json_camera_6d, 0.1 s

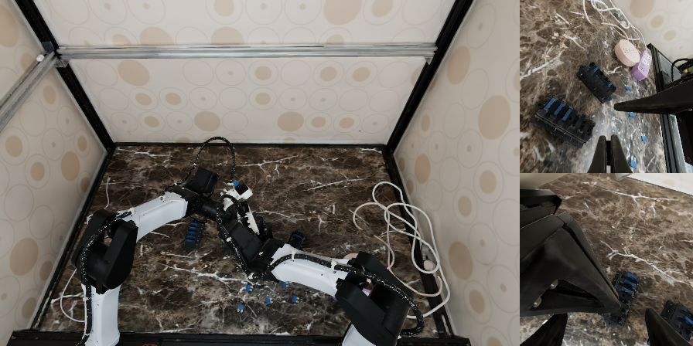R -29 171 894, -8 -19 98, 97 -25 3, 74. L -35 156 908, 87 42 27, 15 30 -94, 4. Camera 929, -1 -62 -79
{"right": {"position": [-0.029, 0.171, 0.894], "rotation": [-0.235, -0.951, -0.203, 0.969, -0.247, 0.032], "gripper": 0.074}, "left": {"position": [-0.035, 0.156, 0.908], "rotation": [0.475, -0.857, -0.199, 0.147, 0.300, -0.942], "gripper": 0.004}}

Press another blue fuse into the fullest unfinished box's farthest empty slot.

{"right": {"position": [-0.025, 0.176, 0.894], "rotation": [-0.249, -0.951, -0.182, 0.966, -0.257, 0.022], "gripper": 0.076}, "left": {"position": [-0.033, 0.155, 0.902], "rotation": [0.467, -0.858, -0.215, 0.116, 0.300, -0.947], "gripper": 0.000}}
